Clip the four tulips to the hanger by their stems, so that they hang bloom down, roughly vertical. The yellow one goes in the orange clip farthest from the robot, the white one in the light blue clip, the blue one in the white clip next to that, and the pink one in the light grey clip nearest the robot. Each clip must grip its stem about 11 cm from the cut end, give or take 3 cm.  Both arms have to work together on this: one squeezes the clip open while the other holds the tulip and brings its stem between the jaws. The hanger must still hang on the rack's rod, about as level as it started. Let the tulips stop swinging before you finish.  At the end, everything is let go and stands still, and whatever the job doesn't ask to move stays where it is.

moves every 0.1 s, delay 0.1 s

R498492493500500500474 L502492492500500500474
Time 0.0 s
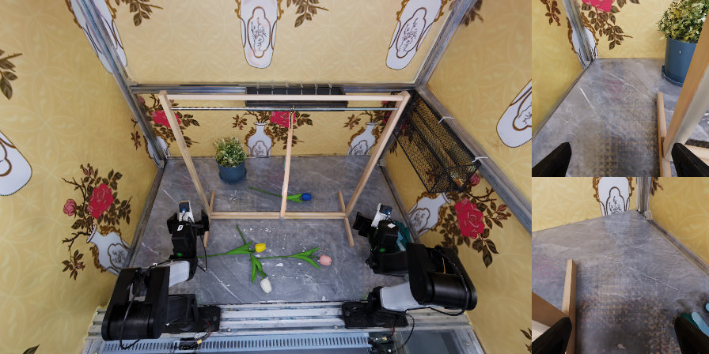C550 R602708367522537590596509473092 L423697365477527594597510521092

R497484486500500500474 L504484484500500500474
R491479481500498500460 L513478480502504500486
R487482479497497499463 L521481479502508500500
R473502484491491498476 L529497486500513500500
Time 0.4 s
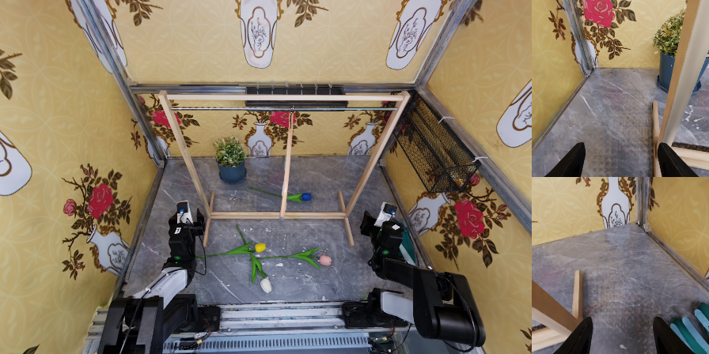C550 R601698364522530593596510474045 L425689361480520596598509519066

R462516490488485497495 L534505493499517500500
R467521495488486496500 L530507499499515500500
R466514500489485495500 L535496505502517500500
R462505505492484495500 L539488509504520500500
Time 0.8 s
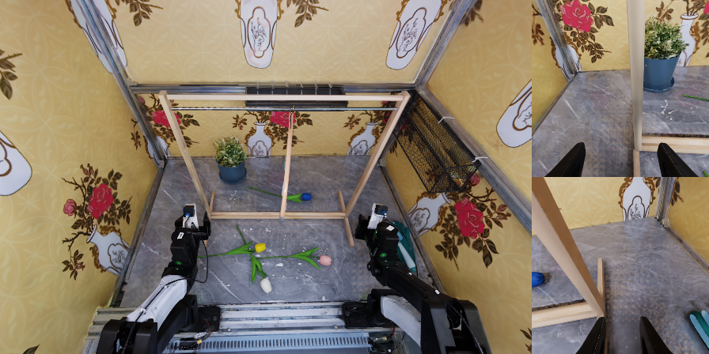C550 R590701361510538592599506487030 L435690359494522597600508504066

R465499508494485496500 L535481510506518500500
R467494512495485496500 L536471515508518499500
R469493513495485496500 L538461521509518499500
R466492514495484496500 L541458524509519499500
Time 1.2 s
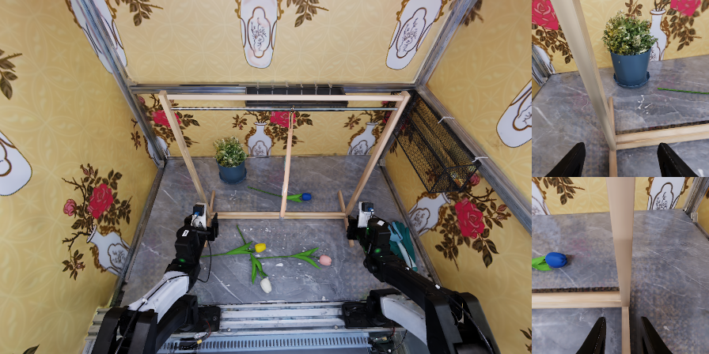C550 R581701363498544590600502501030 L444690361509523597599508489066

R464493515495483496500 L540458525509519499500
R465494515495483496500 L539462525507519499500
R465495516494483496500 L539464526507519499500
R474495512496487497500 L530469519506515499500
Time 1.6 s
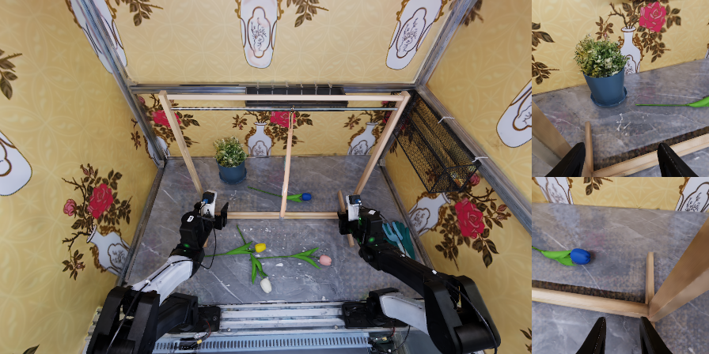C550 R571700368486549586599499517030 L454682369526520595596507472066

R474496512496487497500 L530471518506515499500
R472498513496485497500 L531470519506516499500
R467499516495483497500 L536468525505519500500
R464499518496481497500 L538465526506521500500
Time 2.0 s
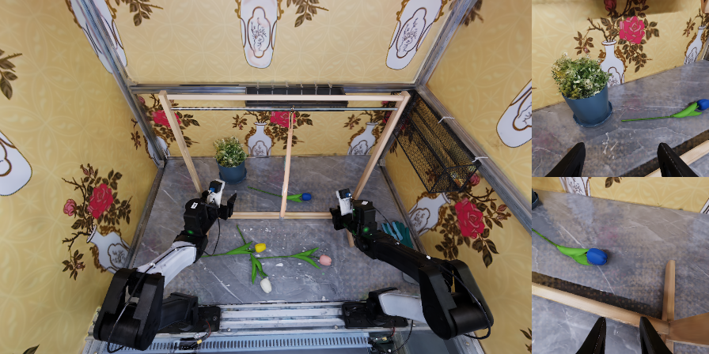C550 R563700373476555580595497530030 L464675378541516590590507458066

R463499518497480497500 L539467524506522500500
R465500516497480497500 L537472520505521500500
R464501516497480497500 L538475519504521500500
R462502516497479497500 L539474519504522500500
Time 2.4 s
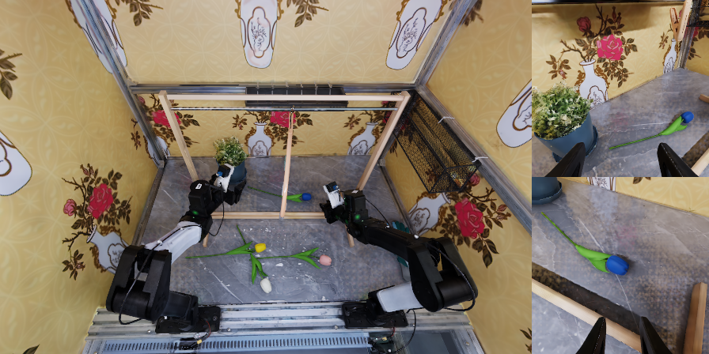C550 R553701379465559573589496546030 L473667387556512582581509443066

R463503515497480498500 L537475518504521500500
R462505516496480498500 L537476518504521500500
R461505516496480497500 L538478518504521500500
R462504515496481497500 L537480517504520500500
